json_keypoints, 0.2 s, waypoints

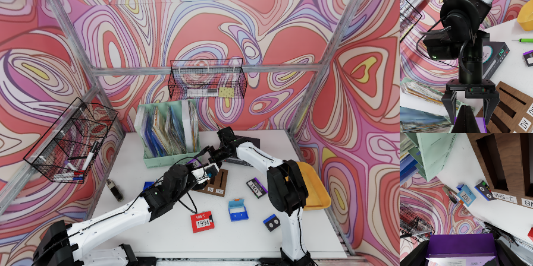R 386 30 151, -7 84 -53, -61 -46 -65, 70. L 299 3 259, 76 -59 -28, -60 -45 -66, 0. Camera -89 3 843, 70 3 -71, 1 -100 -3
{"right": {"points": [393.8, -71.6, 215.1, 413.3, 50.1, 180.0, 358.6, 9.1, 122.0]}, "left": {"points": [208.2, 74.5, 292.0, 293.0, -1.2, 252.2, 305.0, 7.9, 265.4]}}

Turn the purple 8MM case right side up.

{"right": {"points": [393.7, -71.6, 215.1, 400.8, 40.7, 166.8, 371.3, 18.5, 135.4]}, "left": {"points": [206.5, 77.3, 284.1, 291.3, 3.7, 240.7, 303.5, 12.8, 253.7]}}
